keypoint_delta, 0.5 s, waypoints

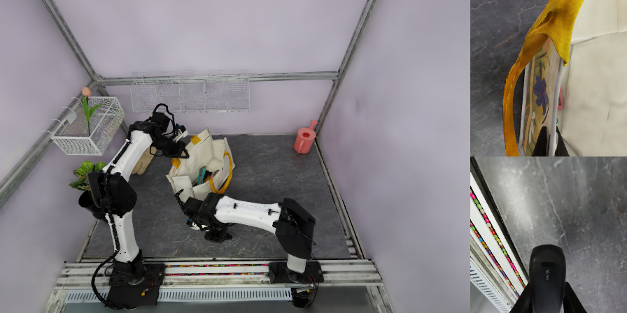R -74 781 242, 2 100 -1, 23 0 97, 29. L -235 688 561, 50 85 17, 84 -41 -36, 5. Camera 878, -1 78 63, 100 2 0

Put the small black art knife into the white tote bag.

R509388561437492550442496484 L500500500496502502504498498
